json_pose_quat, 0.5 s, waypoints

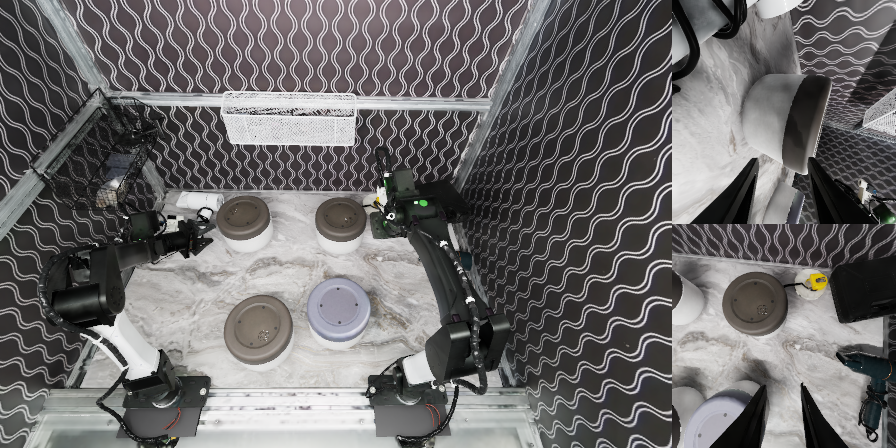R 344 -245 249, 51 8 -85, 15 -99 -1, 34. L 430 278 103, 61 -64 -46, 34 -31 89, 50. Camera -153 -94 885, 62 -3 -78, -1 -100 3
{"right": {"position": [0.344, -0.245, 0.249], "rotation": [0.024, -0.960, -0.071, -0.269], "gripper": 0.034}, "left": {"position": [0.430, 0.278, 0.103], "rotation": [0.485, 0.787, 0.332, 0.185], "gripper": 0.050}}

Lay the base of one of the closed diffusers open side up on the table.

{"left": {"position": [0.427, 0.273, 0.115], "rotation": [0.504, 0.785, 0.304, 0.192]}}
